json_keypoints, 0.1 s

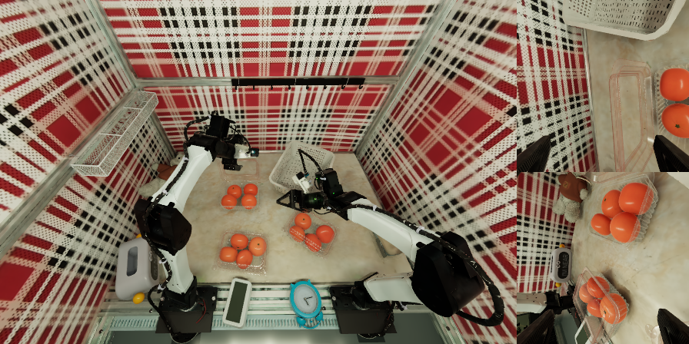R 294 -54 178, 18 83 -52, 26 -55 -79, 94. L 481 126 268, 55 -40 -74, -78 9 -62, 94. Camera -51 54 796, 64 0 -77, -1 -100 0
{"right": {"points": [272.2, -153.7, 240.8, 279.5, -22.1, 223.4, 309.1, -85.5, 132.8]}, "left": {"points": [415.7, 173.5, 356.3, 436.7, 131.4, 231.9, 525.5, 120.6, 303.3]}}

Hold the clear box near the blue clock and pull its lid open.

{"right": {"points": [254.0, -173.1, 259.4, 261.5, -41.9, 239.3, 283.2, -107.0, 147.8]}, "left": {"points": [393.4, 154.6, 356.9, 403.7, 111.0, 231.8, 494.3, 90.8, 298.6]}}
